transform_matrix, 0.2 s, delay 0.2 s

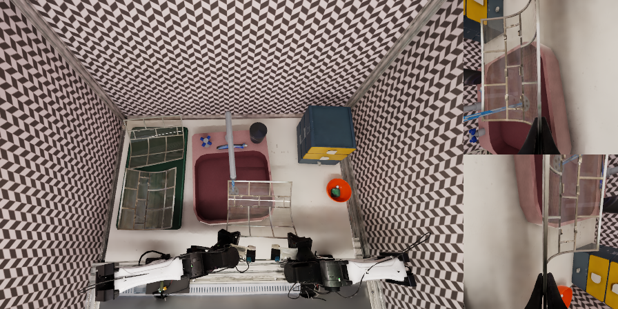R 108 -194 178, 64 25 -73, 76 -3 65, 2. L 119 9 181, 48 -53 -69, -80 6 -60, 2. Camera 89 27 1150, 35 0 -94, -1 -100 0
right matrix: -0.140 0.758 0.636 0.108 0.968 -0.031 0.250 -0.194 0.210 0.651 -0.730 0.178; gripper: 0.002
left matrix: -0.366 -0.795 0.483 0.119 -0.843 0.063 -0.535 0.009 0.395 -0.603 -0.693 0.181; gripper: 0.002

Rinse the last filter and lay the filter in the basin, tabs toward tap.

right matrix: -0.212 0.757 0.618 0.125 0.950 0.012 0.311 -0.134 0.228 0.653 -0.722 0.178; gripper: 0.000
left matrix: -0.298 -0.790 0.537 0.121 -0.877 0.004 -0.480 0.068 0.377 -0.614 -0.694 0.183; gripper: 0.000
